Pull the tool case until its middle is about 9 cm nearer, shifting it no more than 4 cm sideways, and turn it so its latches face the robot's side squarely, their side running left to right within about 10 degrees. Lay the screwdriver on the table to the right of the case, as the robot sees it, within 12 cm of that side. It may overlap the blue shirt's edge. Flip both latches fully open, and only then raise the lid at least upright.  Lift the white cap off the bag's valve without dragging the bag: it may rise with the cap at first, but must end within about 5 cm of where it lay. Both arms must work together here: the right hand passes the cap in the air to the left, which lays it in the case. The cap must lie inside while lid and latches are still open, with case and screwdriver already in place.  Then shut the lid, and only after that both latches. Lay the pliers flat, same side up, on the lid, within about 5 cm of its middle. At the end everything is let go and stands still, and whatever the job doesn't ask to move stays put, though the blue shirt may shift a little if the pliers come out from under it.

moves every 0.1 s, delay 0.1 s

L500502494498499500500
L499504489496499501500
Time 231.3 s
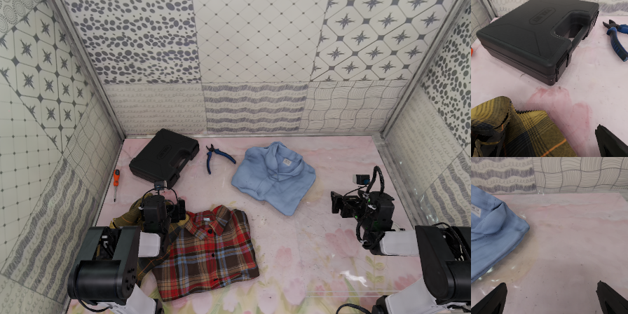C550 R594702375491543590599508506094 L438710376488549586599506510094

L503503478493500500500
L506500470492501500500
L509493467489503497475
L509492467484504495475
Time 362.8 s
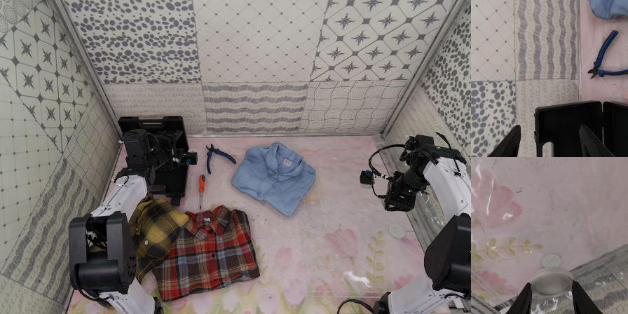C550 R616683356498599512548491587043 L458665406549532581497594465061

R470486503504496522500 L539473481513516493500
R473488503504497520500 L534475482512513494500
R471487504504496521500 L536476480512514493506
R469486504505496522500 L537474479513515492506
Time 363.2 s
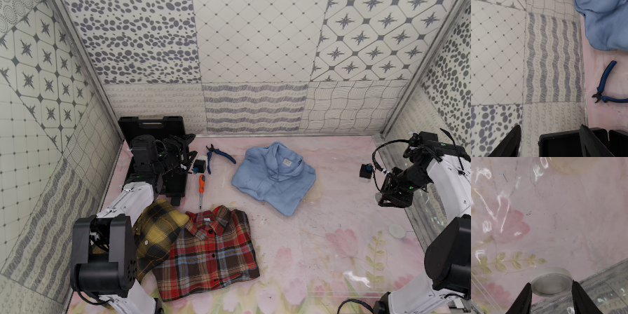C550 R610680357483597516547494588043 L469664401562523575498596472063

R473487504504496520500 L531476481512513493500
R472486505505496521500 L534475480512515493500
R471483506506496523500 L536476479513515492500
R474486505505497520500 L531480482511513493500
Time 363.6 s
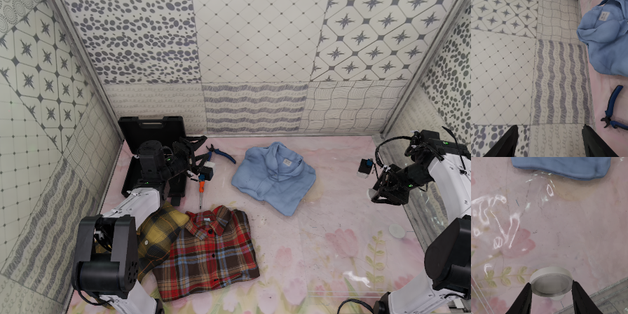C550 R604676359469593519546497589043 L479661396574512567501598481067

R473484509506496521500 L534484481510514493507
R472483512508496522500 L535487481510515492507
R475484511508496519500 L530491484507513493500
R468485514508495520500 L533494482507514493500
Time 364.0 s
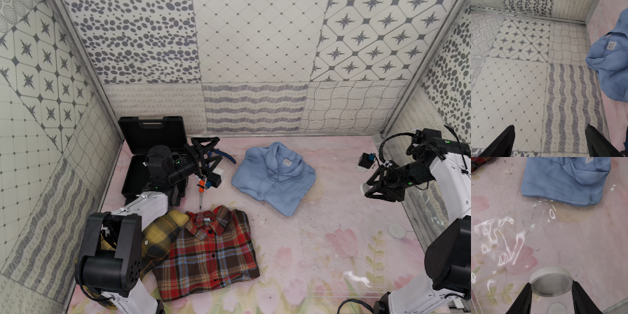C550 R598672361455586524544498590043 L490658390584501555505599491073

R461484517510495521500 L534491482508514492500
R464486516509495519500 L529492484507512493500
R459486517508495519500 L526495486505511494500
R457487516507496519500 L522495488504509494500
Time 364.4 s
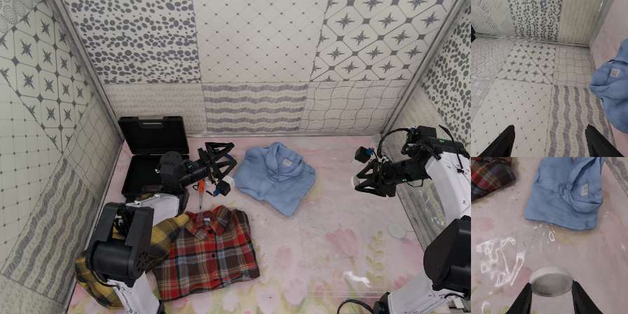C550 R590669365444578529541496591043 L501658385591492542510599496073

R451488516507496519500 L524496488503509494500
R461491512505497516500 L519497491501507496500
R462488512506497516500 L513498496499504497500
R461486514506497517500 L507498501498501497500
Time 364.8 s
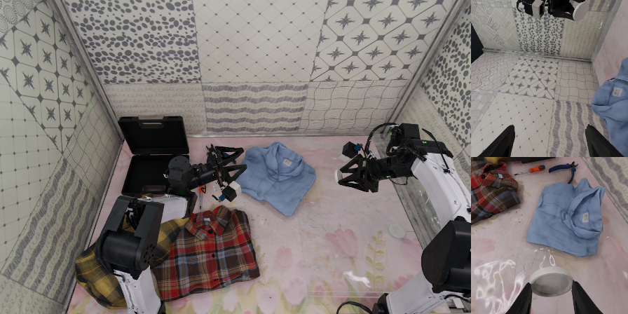C550 R579667369435569531538495592043 L508658381594488532514599498073

R453485514506496518500 L508502503496501498500
R459487512505496516500 L508503504495500498500
R460486512506496516500 L505499504496500498500
R459485513506496517500 L503495505
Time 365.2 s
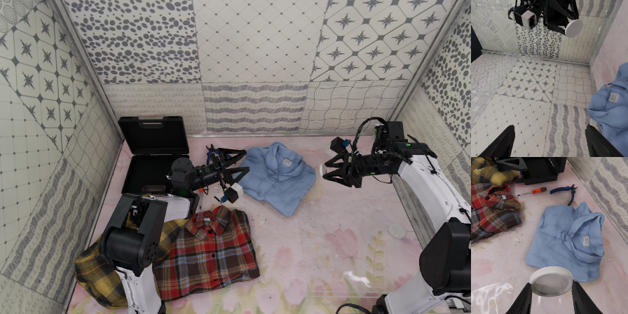C550 R567664373427561532536494593043 L510660380595488530514599495073

R454483513507495518500 L501494505
R461484510506495516500 L501494505
R462484511506495516500 L501494505
R460484511506495517500 L501494505
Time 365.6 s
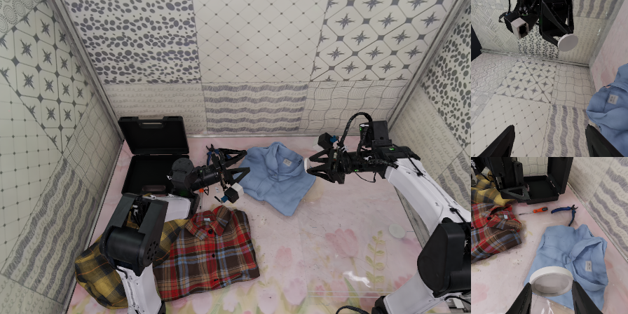C550 R555661376420551533534492594043 L510660380595488530515599494073

R454485512506495517500 L501495504
R462489509505495515500 L501498503
R463490512504496515500 L501500503
R461494514503496515500 L500500502
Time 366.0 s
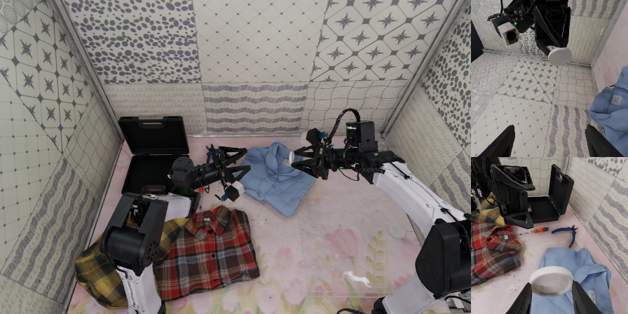C550 R543657378414539534533490594043 L510659381594487530516599494073

R455497514502495515500 L499501502
R465500510502496512500
R470501509501497511500
R474502509500497510500
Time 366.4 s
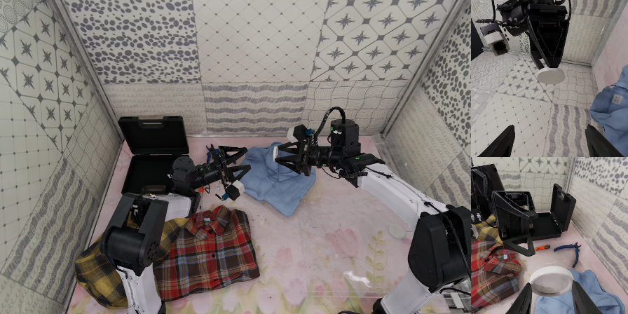C550 R532655381409528532531491595043 L510659381594487531516598493073

R473504509499497510500
R475507508499497508500
R479506508499498507500
R487505507500499505500
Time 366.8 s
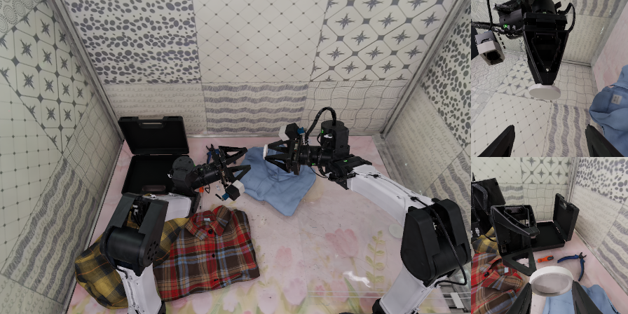C550 R524655382407521530529495595043 L510659381594487531516598493073

R490507505499499504500
R491509504498498503500
R490512503497498502500
R489515502496497502500
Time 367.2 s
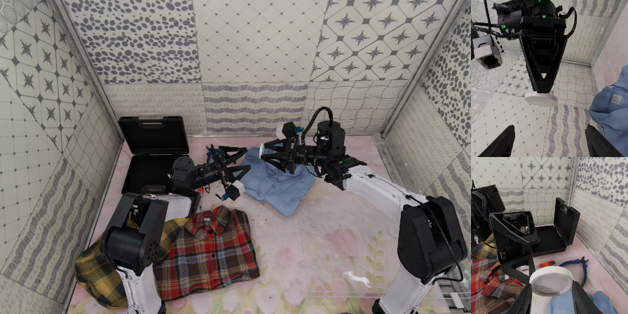C550 R522654383406519529530497596043 L510659381594487531516598493073

R489515502496497502500
R490513502497497502500
R493510502498497501500
R495508502
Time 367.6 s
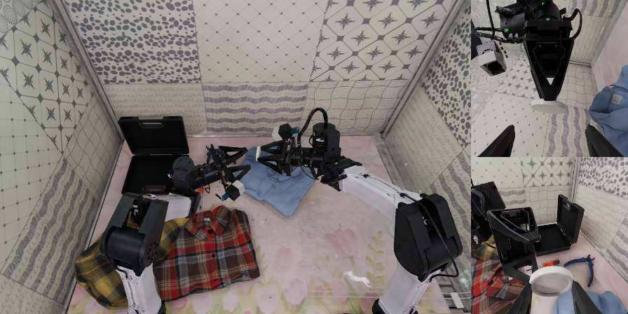C550 R519657383406520528529502596043 L510659381594487531516598493073

R496506503
R496506503
R496506503
R496506503
R496505501
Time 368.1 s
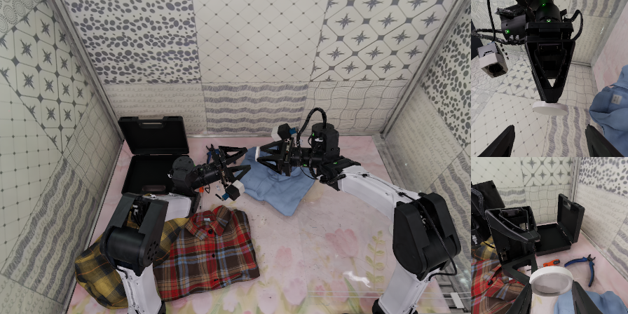C550 R519658383406520527528503596043 L510659381594487531516598493073

R497501500
R498496499
R499496499
R499497499
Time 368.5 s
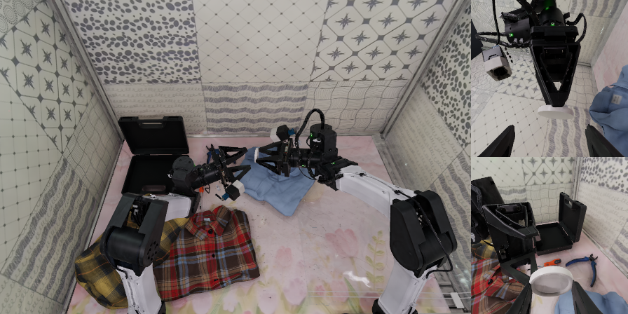C550 R518659383405520526527503596043 L510659381594487531516598493073

hold
hold
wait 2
L504506504497499503500
L508512508494498506500
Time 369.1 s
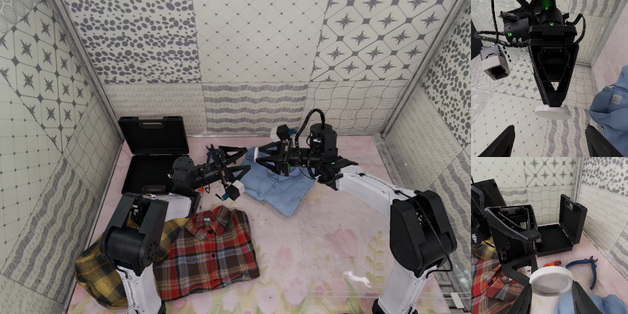C550 R518659383405519525526502596043 L510659381594487531516598493073

L507511508494498506500
L511505509497498507490
L513501508500499507490
L514497508502499507494
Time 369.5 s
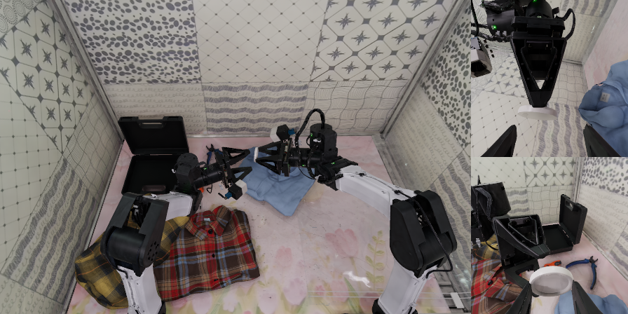C550 R518659383405519525526502597043 L512663383595494532510599487067

L511497506502499506500
L510492503506500505500
L511485502510501504500
L509483501510501502500
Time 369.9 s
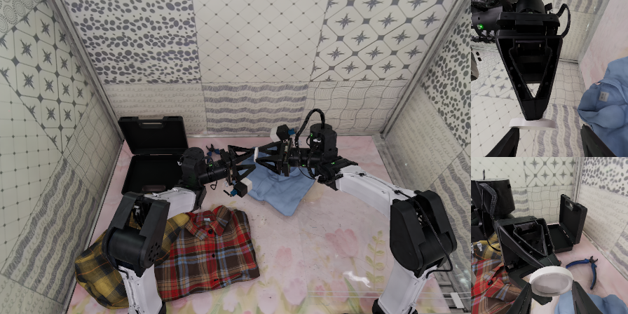C550 R518659383405519525526502596043 L515664385595499532505599489064

L509485498508502501500
L509488495506503500500
L508489495504503500500
L508489495504503500500
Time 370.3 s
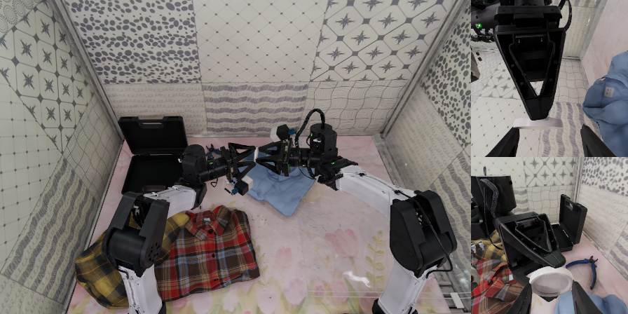C550 R518659383405519525526502596043 L516662386594499534503600493064

L508489495504503500500
L508489494504503500500
L507490494504503499500
L506490494504503499500
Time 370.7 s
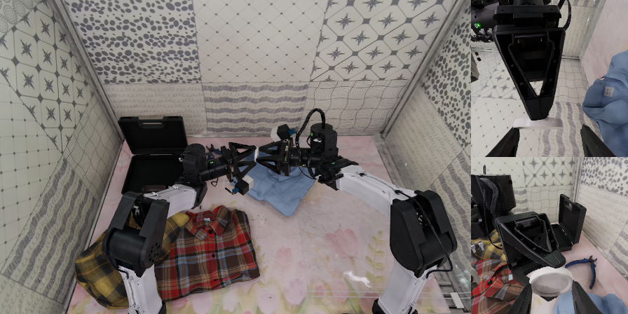C550 R518659383405519526527502596043 L517662386594500533502600493064

L502492496503501499500
R502501501 L491497504
R502501502 L490498506500496500500
R502501502 L491499506500497500500
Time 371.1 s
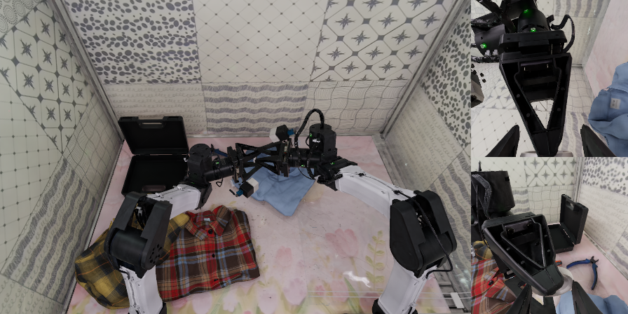C550 R518659383405519525526503597043 L521660383596498528503600496064

R502501502 L493500504
R502501502 L497502502
R502500501 L499502501
L500502500
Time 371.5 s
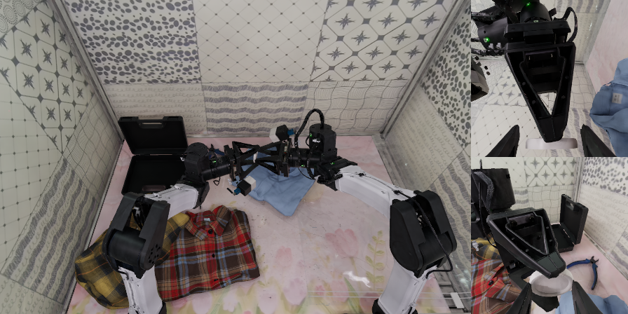C550 R518659383405519525526503597043 L519659384595498530503600497064

L500502500
L500502500
L500503500
L500503500
L500503500
L500503500
L500503500
L500503500
L500502500499500500495
L500502500499500500495
L500502500499500500492
L500502500499500500492
L500501500499500500492
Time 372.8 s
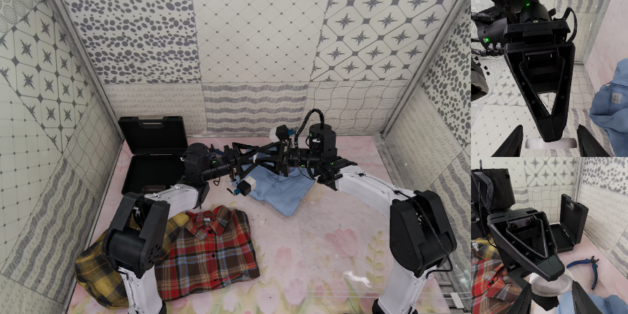C550 R518659383405519525526503597043 L519659384595498530503600497055

L500501500499500500492
L500501500499500500492
L500500500499500500492
L500500500499500500492
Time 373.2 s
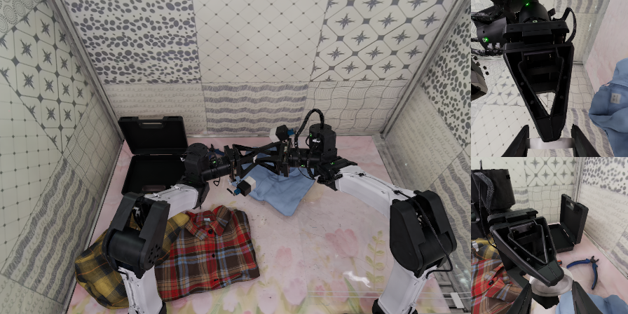C550 R518659383405519525526503597043 L519660384595498530503600496044

L500500500500500500492
L500500500500500500495
L500500500500500500495
L500500500500500500506
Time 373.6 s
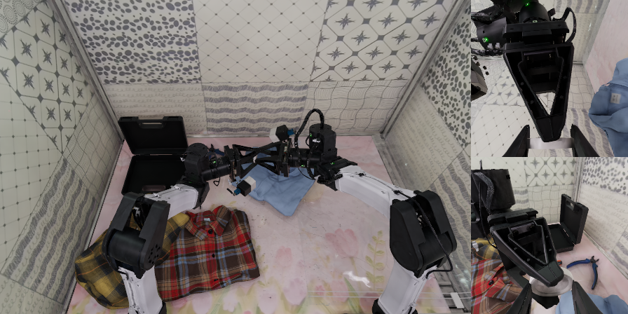C550 R518659383405519525526503597043 L519660384595498530503600496043

hold
hold
hold
R500500500500500500520
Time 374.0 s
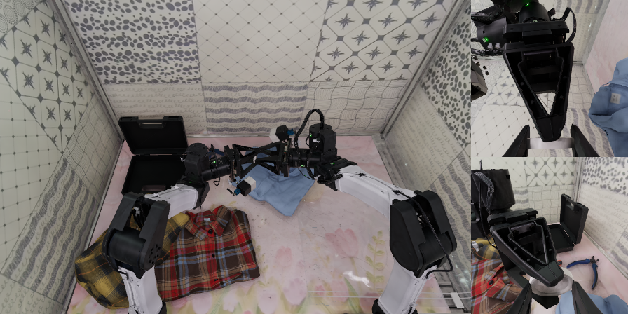C550 R518659383405519525526503597043 L519660384595498530503600496043

R500500500500500500520
R500500500500500500513
hold
hold
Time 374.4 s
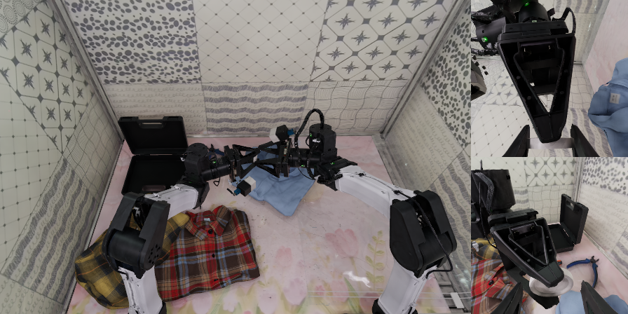C550 R518659383405519525526503597062 L519660384595499530503600496043

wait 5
R503501497499499500500 L495501496499501500500
R506501493498498500500 L489504492498502500500
R515500491497498500500 L475507492495499502500
R523497488498498501500 L465508494494495503500
R519492489 L472504495495496503500
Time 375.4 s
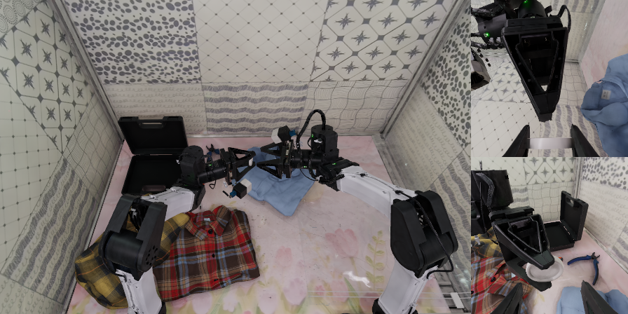C550 R520661382405520525526506596062 L513662383595501532502600492043

R523490492502502500500 L473508499494493506500
R526492495503505499500 L472516502491489510500
R534500496502512497507 L465521504489485513500
R538504500501518496507 L461521506490483515500
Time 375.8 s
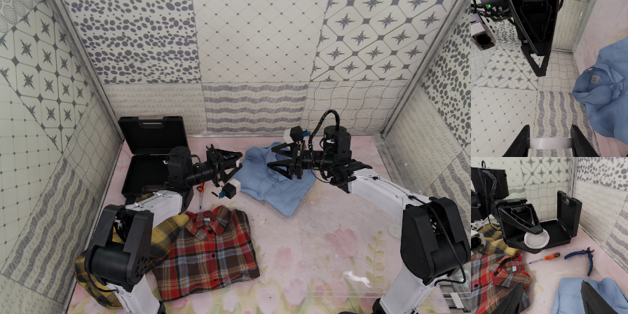C550 R529659381406520529530506595063 L503663384591508541498599485043

R539510500500522494508 L462522507490483516500
R538512501499524494505 L463524506490483516500
R540515501497525494507 L463524506489483517500
R541516502496526494500 L462521506490483517500
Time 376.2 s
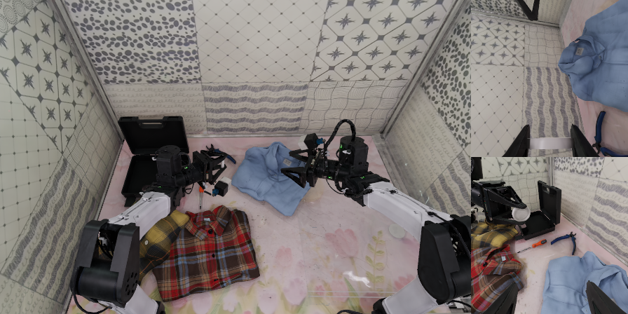C550 R541663379415527546549505587073 L491667386580524556488596475043

R542516502496527494506 L462517507491483517500
R542517500496527494500 L461512508492483516500
R543519499495527494506 L461508509493483516500
R544519499494527494505 L461507509493483516500
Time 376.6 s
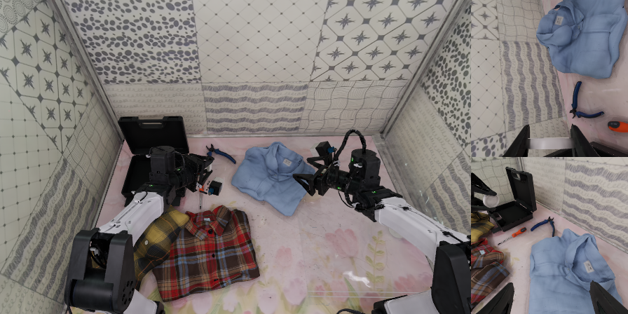C550 R553669377431534563569505572080 L480674388563541565480590462043

R544519500494527494507 L461507508493483516500
R544519499495527495505 L461507508493484516500
R544519498495527495506 L460506507492484516500
R544519497495527495500 L460505508493483516500
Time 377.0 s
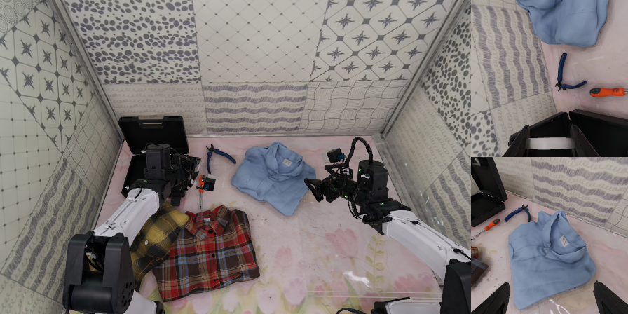C550 R564675375450542576585504553089 L468677390544555571475583451043

R542515497496525495500 L460506508492483516500
R539514497497524495500 L460510508491483516500
R528509497498518498500 L460513508490484515500
R518506498499512500500 L461516508489484515500
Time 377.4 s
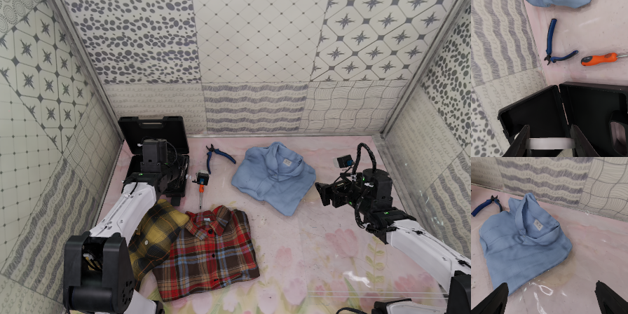C550 R575680373470548583594501533091 L456678392523564573473576441043

R510501500500507501500 L464521508487486511500
R507499500501504501500 L467523509486487508500
R505498501501503500500 L470531511483490501500
R504498501 L474538512480491496500
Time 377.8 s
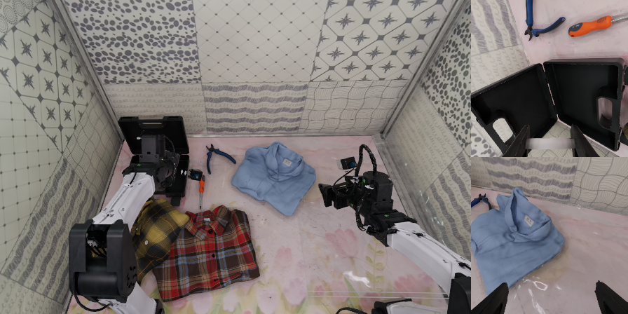C550 R578681372475549583596502528091 L445683395505574567475566429043

R503497501 L475541512479492492500
R502497500 L477542511479492491500
R502497500 L485533506483495492500
R501498500 L486531507485495492500
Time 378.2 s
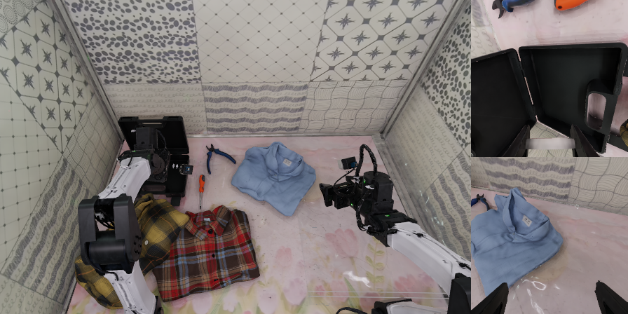C550 R578681372476549584596501526091 L435694400501585553487553416043

L486532509485495491500
L488528510487495492500
L488530513489496493500
L490530514492496495500
